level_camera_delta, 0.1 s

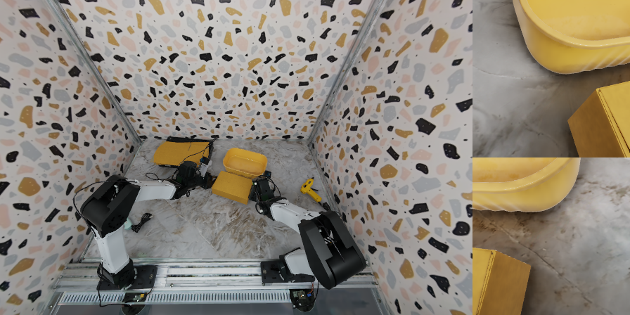R 123 736 397, -2 74 67, 96 19 -18, 52. L -114 730 478, 58 56 59, 79 -21 -58, 52. Camera 791, 1 77 64, 100 -2 0

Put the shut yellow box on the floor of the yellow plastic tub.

R493497511504495503501 L508503505502503498501
